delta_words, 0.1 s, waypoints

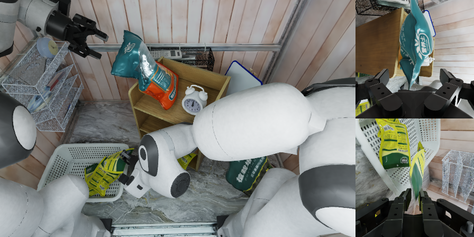R -201 669 344, -64 56 52, -55 -81 20, 15. L -252 349 588, 84 55 0, 54 -83 -17, 85. Camera 890, 0 78 63, 100 0 0

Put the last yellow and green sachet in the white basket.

R left 44 down 25 away 6 tipnear 1 tipleft 1 close 14 L right 0 tipaway 0
